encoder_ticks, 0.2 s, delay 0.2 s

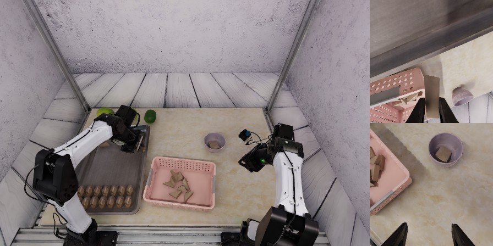R joints -19 70 64 -65 -29 -54, 266 -312 190, 43 37 -82, 64 -77 -1, 54. L joints -19 100 85 -58 15 -94, 351 138 141, 17 -33 -93, 93 -25 26, 15. Camera -166 -79 887, 67 2 -74, 1 -100 -2
1833,2844,2774,1308,1719,1433,54,1830,3190,3009,1383,2222,976,15

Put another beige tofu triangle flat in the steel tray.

1833,2844,2774,1308,1719,1433,55,1981,3394,3111,1393,2386,855,13
